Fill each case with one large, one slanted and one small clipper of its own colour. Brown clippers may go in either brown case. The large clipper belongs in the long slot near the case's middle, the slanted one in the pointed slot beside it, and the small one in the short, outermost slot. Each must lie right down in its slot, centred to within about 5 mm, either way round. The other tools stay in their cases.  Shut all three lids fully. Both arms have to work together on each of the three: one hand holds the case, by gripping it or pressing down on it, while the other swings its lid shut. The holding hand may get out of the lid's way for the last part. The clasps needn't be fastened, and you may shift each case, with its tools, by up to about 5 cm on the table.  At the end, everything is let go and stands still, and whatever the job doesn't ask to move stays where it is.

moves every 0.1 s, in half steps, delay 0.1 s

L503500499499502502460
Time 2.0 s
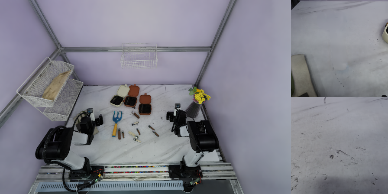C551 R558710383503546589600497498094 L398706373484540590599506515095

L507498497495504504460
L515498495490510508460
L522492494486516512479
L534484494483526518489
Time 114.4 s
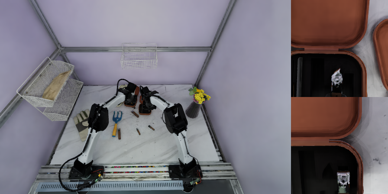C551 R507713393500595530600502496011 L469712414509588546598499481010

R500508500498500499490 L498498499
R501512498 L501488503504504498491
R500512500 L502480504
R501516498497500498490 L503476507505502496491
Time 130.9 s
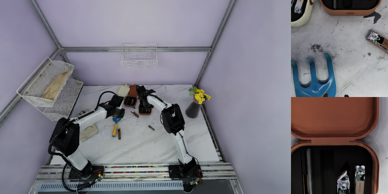C551 R502710393501595531600500497010 L450702374510589545598500478016

R506510506
R506510506
R506510506
R504508505
R503502507
R501496505
R500494504
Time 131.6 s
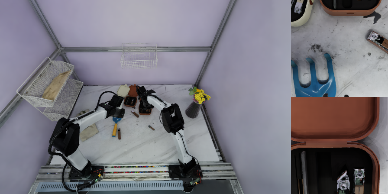C551 R502712394502595530600500496010 L450702374510589545598500478016

hold
hold
hold
hold
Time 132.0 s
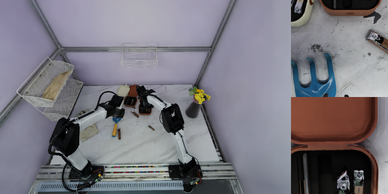C551 R502711394502595531600499496010 L450702374510589545598500478016

hold
hold
R500504500 L499498490498496499515
R500506500 L500496481496492500515
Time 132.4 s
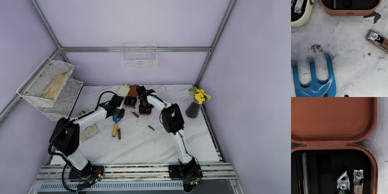C551 R502711394502595530600499496010 L450702374510589545598500478019

R502510501 L501492456494482499508
R502512501 L504484435494476499500
R502514501 L502480415496468500500
R502514501 L498478410496464500500
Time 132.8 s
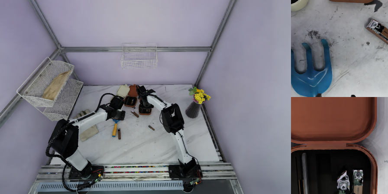C551 R502711394502595530600499496010 L451702367508590542599499484030

R502514501 L492484416496462502500
R501514498 L489492417498462503500
R501514498 L487500413500462504500
R501512498 L486502407501464503500
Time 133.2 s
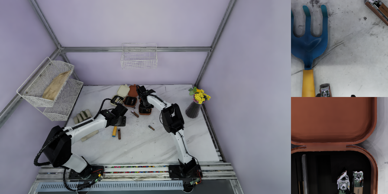C551 R502712395502595531600499496010 L452700353502591541600499498030

R500508500 L484496437502470504500
L484500441505472503500
L485506440508474502500
L487512429509478505500
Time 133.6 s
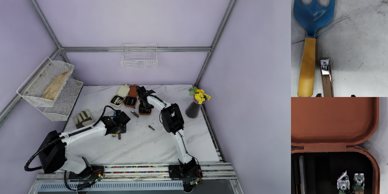C551 R502713395502595531600499496010 L453701342496591542600500509030

L489504444508482502500
L488502462511482502500
L485504470511484502500
L485504470510488503500
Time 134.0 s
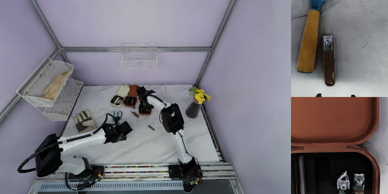C551 R502713395502595531600499496010 L453704332494590543599500514030

L489502472508490502500
L489500479508492502500
L488498488508492502500
L488498488508494502500
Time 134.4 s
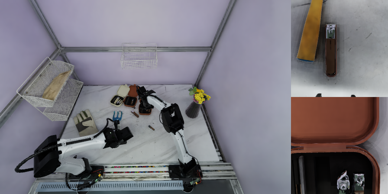C551 R502713395502595531600499496010 L453705327493589546599500516030

L488498488506494501500
L489500487506496501500
L491500488508496502500
L491498492507496504500
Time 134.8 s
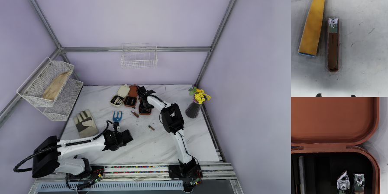C551 R502713395502595531600499496010 L453706325492588546598499517030

L492496498505496503500
L491494504505496503500
L491494504505498503500
L491494504
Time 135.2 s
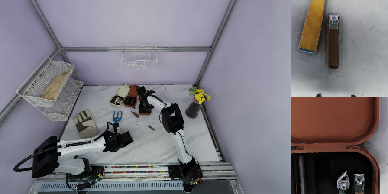C551 R502713395502595531600499496010 L453707324492588547598499518030

L491494504
L492494502
L493496500
L494498499
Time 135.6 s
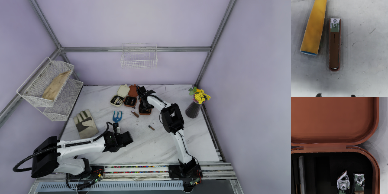C551 R502713395502595531600499496010 L452706325492587549598499519030

L495500497
hold
hold
hold
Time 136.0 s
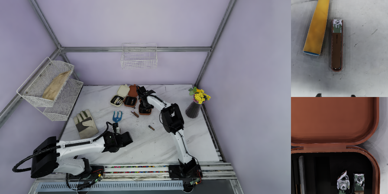C551 R502713395502595531600499496010 L451706324491587549598500519030

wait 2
L500504507
L499506513
R501502498 L498514531498498499500
R501504498 L497520547
R501506498 L498530562
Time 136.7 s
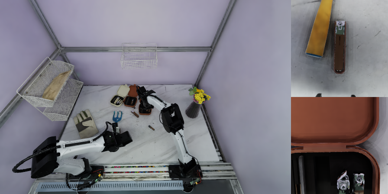C551 R503713394502595530600499496010 L450706326489587549598501520030

R499506502 L501534561497506498500
R498504503 L508530549497508498500
R498504503500500500490 L515526541498510496500
R498508503 L516526535499512495500
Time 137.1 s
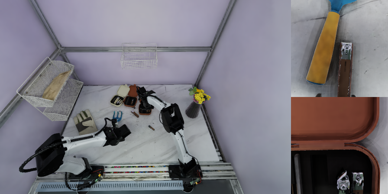C551 R503714394503596529600499496010 L447710334487586549597502523030

R498508503 L515524530499510495500
R498510503 L513522522496508495500
R498510503 L516522516496508495500
R498512503 L514524511496506495500
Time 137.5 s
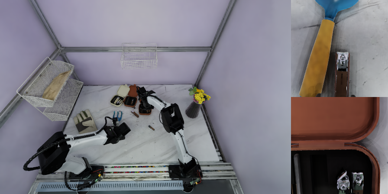C551 R503714394503596529600499496010 L447713338488586549598502520030

R498512503 L513526510498506496500
R498512503 L512526507498504496500
R498512503 L512526507498504496500
R498512503 L512522507499504495500
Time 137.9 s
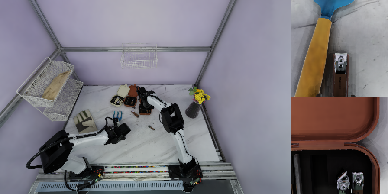C551 R503714394503596529600499496010 L448715338489586549598502519030

R498512503 L510520506499504495500
R499510502 L510516506496502495500
R498510499 L512512507496502495500
L512510507496502495500
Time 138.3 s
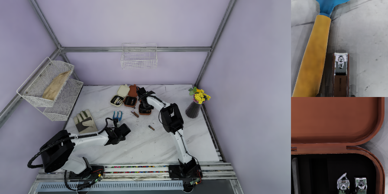C551 R503716394503596529600498496010 L448717338489586549598502519030

R500494500 L512508507498502496500
R500494500 L512508507499502495500
R500494500 L512506507
R500494500 L510502506
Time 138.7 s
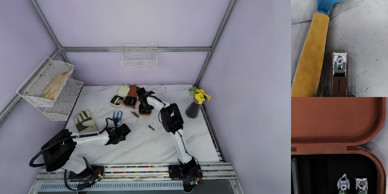C551 R503716394503596529600498496010 L448718338490587549598501519030

R498494499 L505500503
R500494500 L503498502
R500494500
R500494500
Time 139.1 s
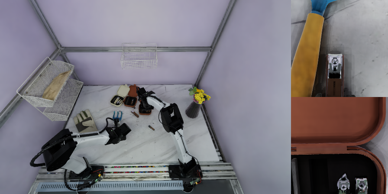C551 R503716394503596529600498496010 L449718339491587548598500518030

R500496500
R500494500
R500496500
R500496500
R500496500
R500496500
R500496500
R500496500
R500496500
R500496500
R500496500
R500496500
hold
R500496500
R500496500
hold
R500496500498500499514 L498500499499500502470
R500496500498500499506 L498500499499500502470
L498500499500500500484
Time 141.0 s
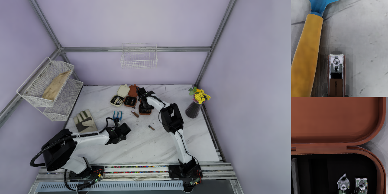C551 R503716394503596529600498496015 L449718339492587548598500518017

R498494503 L498502499500500500484
R496494507 L500502500500500500484
R496496507
R497500505
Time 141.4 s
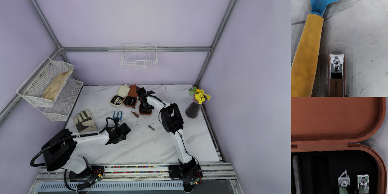C551 R503716394503596528600498496016 L449718339491587548598500518017

hold
R500504500
R500496500
R500490500 L500500500
R502472497 L500496500
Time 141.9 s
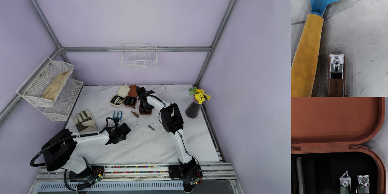C551 R503715394503596529600498496016 L449718339491587548598500518017

R502460492 L500490500
R505450487 L501478510
R508440484 L503466518
R509438482 L509452543498500499490
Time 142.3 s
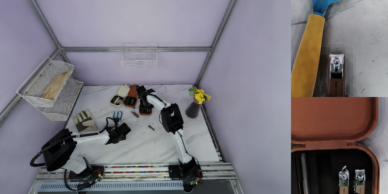C551 R503711394504596528600497496016 L449717340491587548598500518017

R510438480 L513446559497504498490
R505448487 L515456572493506500490
R503462490 L515472572492510502490
R502476492 L515484565489514503490
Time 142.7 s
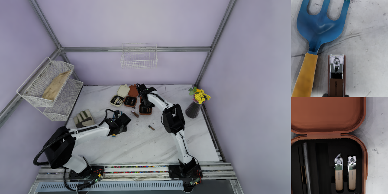C551 R504706392504596527600497496016 L451708351492587549598498521017

R501482494 L518490564489516503490
R500482496 L522488572490518501490
R500482496 L525490578493520500490
R500482496 L519494553494518499490
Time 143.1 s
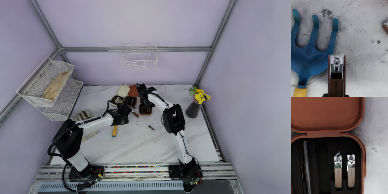C551 R504705392504596527600497496016 L453706364492588546599500517017

R502488497 L520496552496520500490
R502498497 L523498558497520498490
R503508495 L527496579497522498490
R503510495 L521496562498518496490
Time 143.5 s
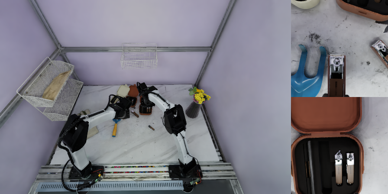C551 R504702391503596529600499496016 L455706375495589546599500510017

R503508499 L522498560498520496490
L524500561498522496490
L529500580499524497490
L522502560499520497490
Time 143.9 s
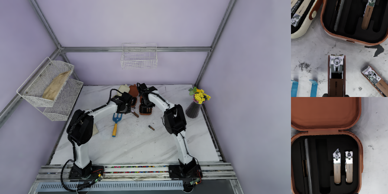C551 R505703391503596528600498496016 L457706387499589546600500503017

L523504558499522497490
L526504562499524497490
L529504576502526497490
L521504555501520498490
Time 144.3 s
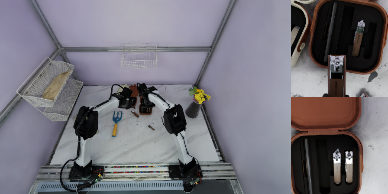C551 R505703391503596528600498496016 L459707398503589546600499495017

L518508541498520499490
L521508536498518499490
L522506541500518496490
L518510536500516496490
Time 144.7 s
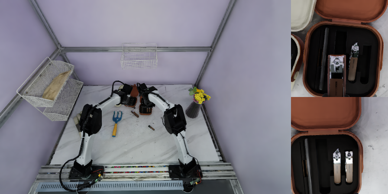C551 R505703391503596528600498496016 L461708406506588547599500488017

L513508522499512497490
L514506520499512497490
L515504518499510497490
L515504521500510496490
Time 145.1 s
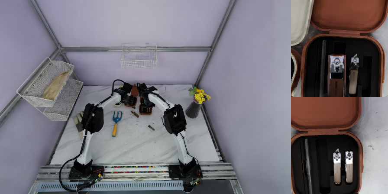C551 R505703391503596528600498496016 L462709410508588546599500484017

L511508521500510496490
L510508515500508496490
L509508512500508496490
L510508511500506496490
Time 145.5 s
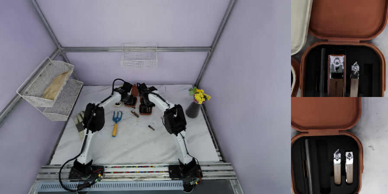C551 R504703391503596529600498496016 L461710413509588546598500481017

L510506511502506497490
L510504511503506495490
L511502509503506495490
L513502510503504495490
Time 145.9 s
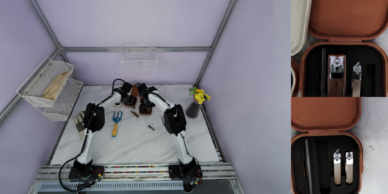C551 R505703391503596529600498496016 L461711413509588546598501480017

L514502508503504495490
L514502508503504495490
L512502507503504495490
L510502506
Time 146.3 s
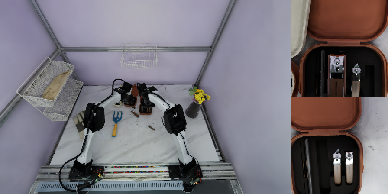C551 R505703391503596529600498496016 L462711414510588546598500479017

L505502503
hold
hold
hold
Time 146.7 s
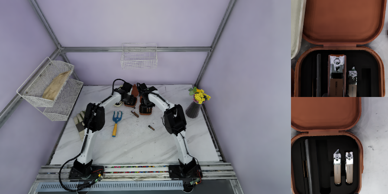C551 R505703391503596529600498496016 L463711414512588547598498478017

hold
L498504499
L498506499
L497508498
L495512497
L496514495
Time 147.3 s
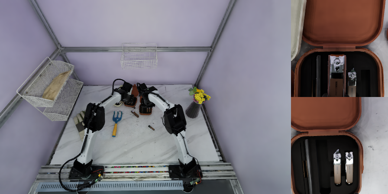C551 R505703391503596529600498496016 L463711415512587548598498478017

L494514494
L493510496
L494510494
L496508495
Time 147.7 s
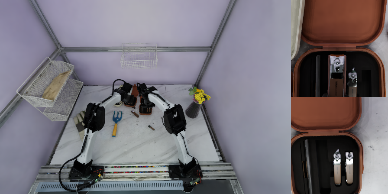C551 R504703391503596529600498496016 L463712415512587548598498478017

L494508494
L496506495
L497504498
hold
